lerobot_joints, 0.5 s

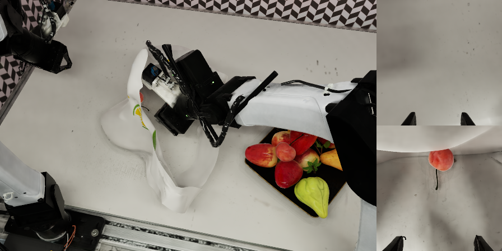R joints 55 113 75 -10 -3 -13, 288 123 78, 35 57 -74, 91 -40 11, 63. L joints 23 87 63 -40 15 30, 346 403 120, 48 -9 -87, -19 -98 0, 40. Camera -129 -12 690, 53 11 -84, 20 -98 -1
{"right_j1.pos": 55.0, "right_j2.pos": 112.7, "right_j3.pos": 74.9, "right_j4.pos": -9.5, "right_j5.pos": -3.2, "right_j6.pos": -13.4, "right_grip.pos": 69, "left_j1.pos": 23.4, "left_j2.pos": 87.4, "left_j3.pos": 63.3, "left_j4.pos": -40.3, "left_j5.pos": 15.3, "left_j6.pos": 29.9, "left_grip.pos": 43}

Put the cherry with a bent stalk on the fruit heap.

{"right_j1.pos": 54.9, "right_j2.pos": 127.3, "right_j3.pos": 99.3, "right_j4.pos": -25.2, "right_j5.pos": -5.3, "right_j6.pos": -13.1, "right_grip.pos": 69, "left_j1.pos": 23.4, "left_j2.pos": 87.4, "left_j3.pos": 63.3, "left_j4.pos": -40.3, "left_j5.pos": 15.3, "left_j6.pos": 29.9, "left_grip.pos": 44}
